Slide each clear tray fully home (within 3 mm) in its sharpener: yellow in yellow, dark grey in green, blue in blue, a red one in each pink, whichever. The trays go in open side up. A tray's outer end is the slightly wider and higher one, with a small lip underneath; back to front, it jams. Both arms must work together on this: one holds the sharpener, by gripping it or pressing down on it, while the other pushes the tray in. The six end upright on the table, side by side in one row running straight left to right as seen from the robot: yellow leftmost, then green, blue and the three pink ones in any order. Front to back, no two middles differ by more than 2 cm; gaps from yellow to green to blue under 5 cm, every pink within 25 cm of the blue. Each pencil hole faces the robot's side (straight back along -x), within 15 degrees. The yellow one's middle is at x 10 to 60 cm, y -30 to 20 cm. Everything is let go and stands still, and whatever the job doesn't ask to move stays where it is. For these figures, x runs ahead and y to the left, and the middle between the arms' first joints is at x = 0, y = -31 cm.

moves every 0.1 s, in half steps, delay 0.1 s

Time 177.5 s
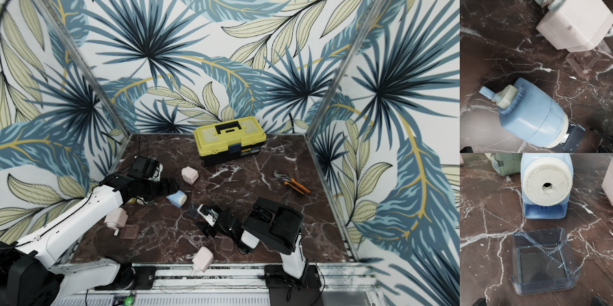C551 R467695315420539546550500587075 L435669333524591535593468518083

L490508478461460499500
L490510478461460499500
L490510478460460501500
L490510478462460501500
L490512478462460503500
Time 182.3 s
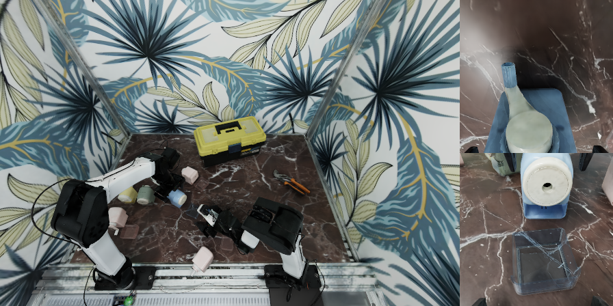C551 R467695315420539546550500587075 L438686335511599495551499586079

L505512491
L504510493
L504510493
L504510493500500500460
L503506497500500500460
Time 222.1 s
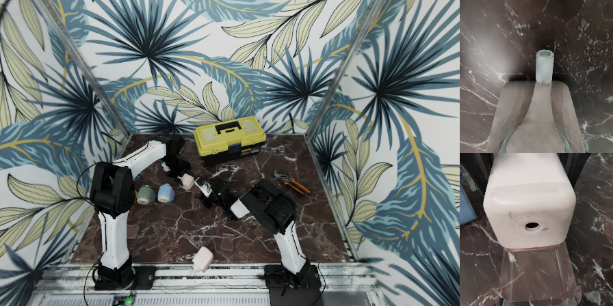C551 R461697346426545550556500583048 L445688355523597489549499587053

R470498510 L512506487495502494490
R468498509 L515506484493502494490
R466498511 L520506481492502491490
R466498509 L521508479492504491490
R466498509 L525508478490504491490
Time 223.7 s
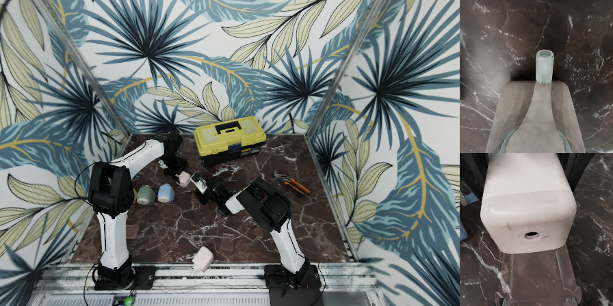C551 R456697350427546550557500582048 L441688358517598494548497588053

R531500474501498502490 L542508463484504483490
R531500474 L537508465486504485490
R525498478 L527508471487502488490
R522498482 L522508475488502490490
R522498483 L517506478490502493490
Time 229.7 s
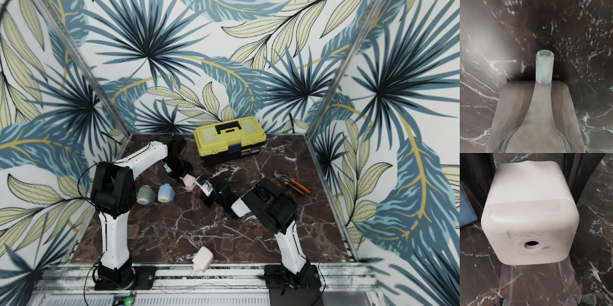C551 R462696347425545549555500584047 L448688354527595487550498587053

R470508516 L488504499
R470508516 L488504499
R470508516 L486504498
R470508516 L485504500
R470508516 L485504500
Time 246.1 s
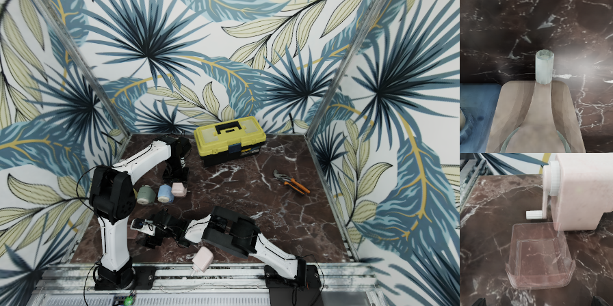C551 R406695298408539503503500600076 L441682343498598480600502500053

L500504492
L500504494
L500504494
L500504494
L501506496
L501506498
L501506498
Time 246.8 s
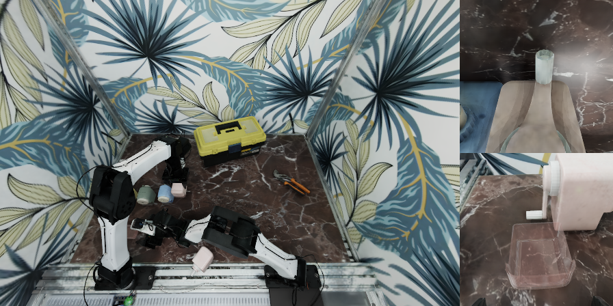C551 R406695298408539503503500600076 L441682343498598479600502500053

L501504498
L501504498
L501504498
L501504498
L501506498
L500504500
L500504500
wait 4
L504502495499500498490
L509504490495498496490
L511508484491498495490
L514512479488498497490
L514514479488498497490
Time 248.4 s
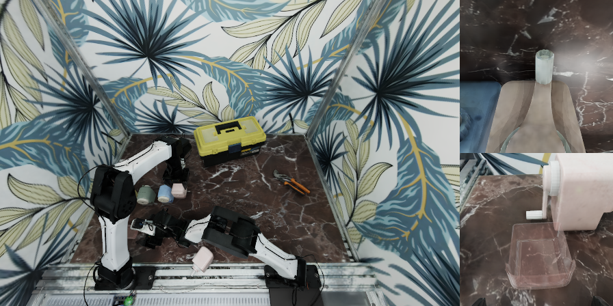C551 R406695298408539503503500600076 L441683342498597477600502500053

L514514479488500497490
L511512483490500497490
L509514484492500498490
L508512488
L506512487
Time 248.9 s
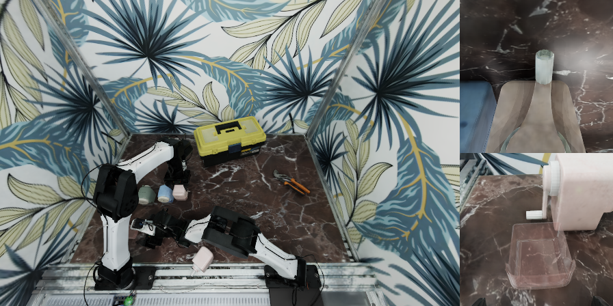C551 R406695298408539503503500600076 L442685341499596474600501500053

L507514490
L507516490
L507516492
L508516494
L508516494
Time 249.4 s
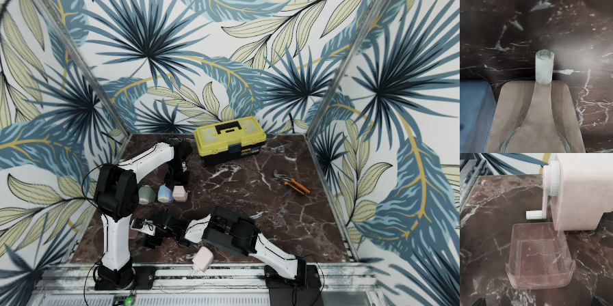C551 R406695298408539503503500600076 L442686340499596472600501500053

L509514497
L509514497
L509510497
L509510497
L509510497
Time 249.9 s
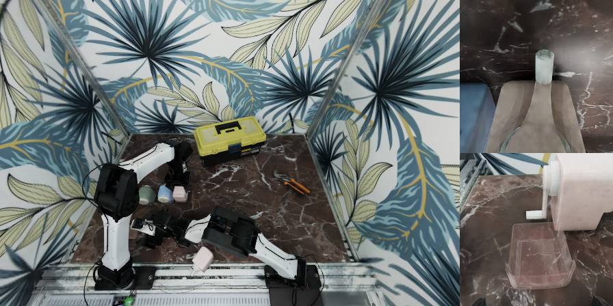C551 R406695298408539503503500600076 L442687340499596472600501500053

L508510494
L507508496
L505504497
hold
hold
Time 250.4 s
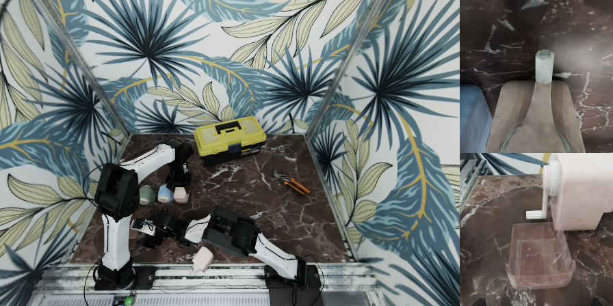C551 R406695298408539503503500600076 L443688339500596472600500500053

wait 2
L500500500
L500502500
L500504500
L500506500
L500504500
L500504500
L500504500500498500523
L500504500500498500523
L500504500502498501520
hold
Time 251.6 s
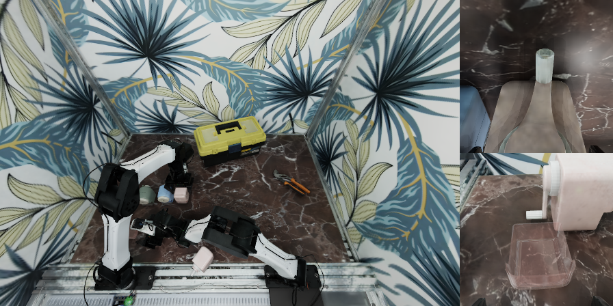C551 R406695298408539503503500600076 L443689339500596471600500500075

hold
L499496504
L499496504
L499496502
L496488499499502502500
L495478494498502501500
L494464492
L494450492496502501500
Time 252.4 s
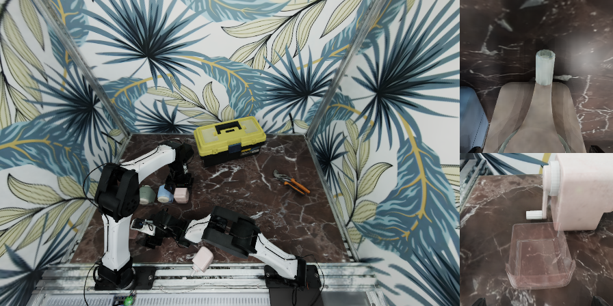C551 R406695298408539503503500600076 L443689339500596471600500501075

L496438493
L496430493
L495426494
L497424497502502501500
L480422503509492497500
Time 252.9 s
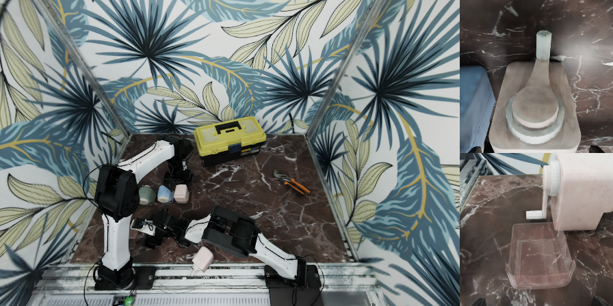C551 R406695298408539503503500600076 L443681339500596471600500501075

L463424506516480496500
L438426505520466497500
L417430507520456497500
L436456504513466500500
L439468503513466500500
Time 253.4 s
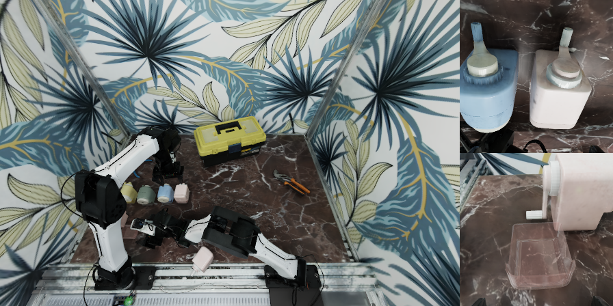C551 R406695298408539503503500600076 L435669341505598480599498516075

L437476502512464501500
L422476496512456501500
L411470499515450500500
L414474493514450502500
L419482491512452501500
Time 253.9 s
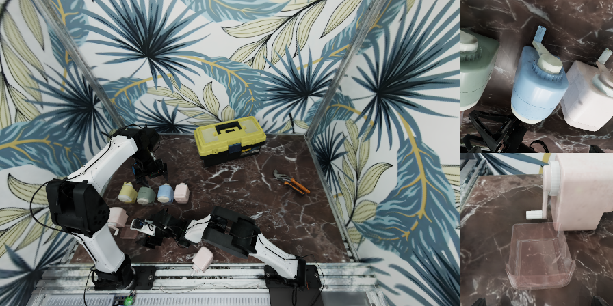C551 R406695298408539503503500600076 L421665339509599486591497541075

L423488485512452503500
L422492483510452503500
L423492479509452505518
L423494479509452505518
L426498474509452505510
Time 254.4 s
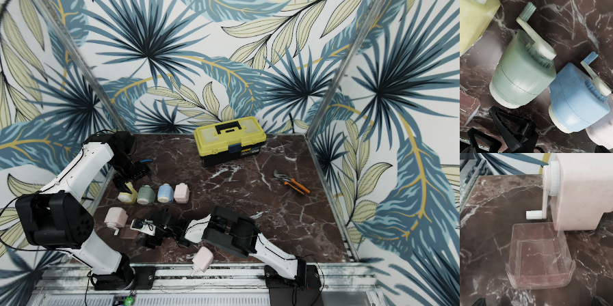C551 R406695298408539503503500600076 L406665334511599492574497568087

L427500472508450507500
L430502469507450506500
L432504467507452506500
L434506464504452507500
L437508460504452507500
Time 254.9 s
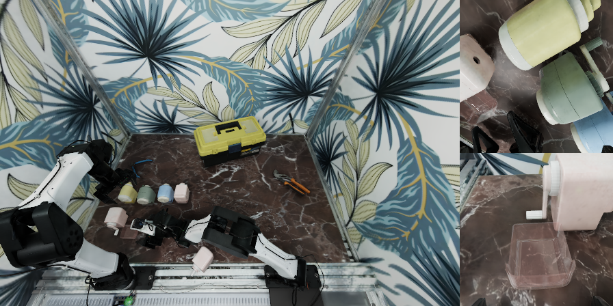C551 R406695298408539503503500600076 L392666327512599496549498587092

L439508459504452507500
L444510458504452507500
L459506471504466507500
L466504475504470507500
L469504478504474507500
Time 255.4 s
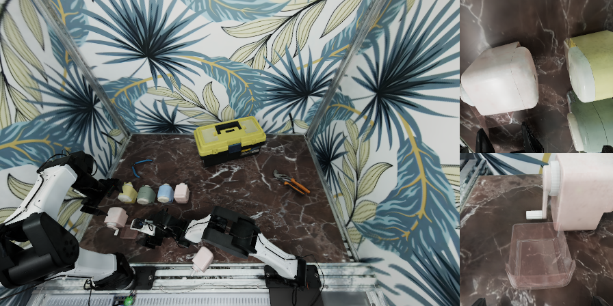C551 R406695298408539503503500600076 L383669318511599499522499598092

L468506474502474507500
L471504477502476507500
L479500486502484507500
L481500488503488505500
L481500486503490505500
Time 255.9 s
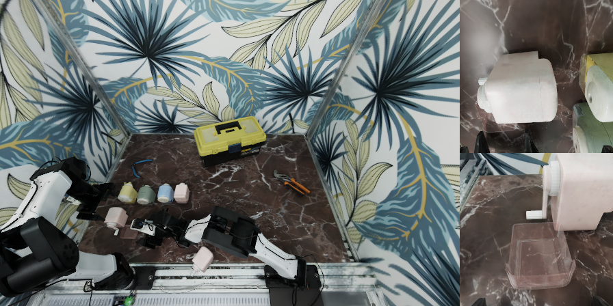C551 R406695298408539503503500600076 L380671314510599500509499600092

L482502482501488504500
L485502481501490504500
L484500483501490504500
L485498487501492504500
L486498492501494504500
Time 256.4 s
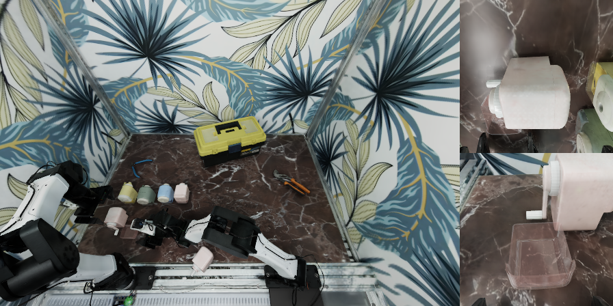C551 R406695298408539503503500600076 L379672312511599500503500600092

L489496495503496505500
L491496495503496505500
L491496495503496505500
L491496495
L491498495
